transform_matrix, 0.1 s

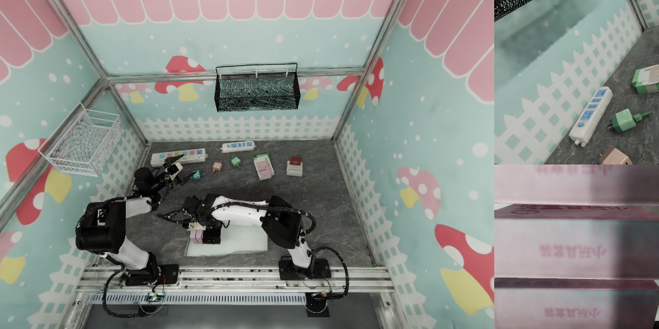R 143 56 76, 1 9 -100, 100 -5 0, 85. L 401 173 202, 65 -76 -1, -64 -55 -53, 82. Camera -152 -93 922, 60 0 -80, -3 -100 -2
right matrix: 0.045 0.999 0.006 0.143 0.995 -0.045 0.090 0.056 0.091 0.002 -0.996 0.076; gripper: 0.085
left matrix: -0.402 -0.642 0.652 0.401 -0.352 -0.549 -0.758 0.173 0.845 -0.535 -0.005 0.202; gripper: 0.082

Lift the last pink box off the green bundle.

right matrix: 0.045 0.999 0.004 0.142 0.994 -0.045 0.102 0.053 0.102 0.000 -0.995 0.104; gripper: 0.086
left matrix: -0.402 -0.641 0.654 0.401 -0.353 -0.550 -0.757 0.173 0.845 -0.535 -0.005 0.202; gripper: 0.084
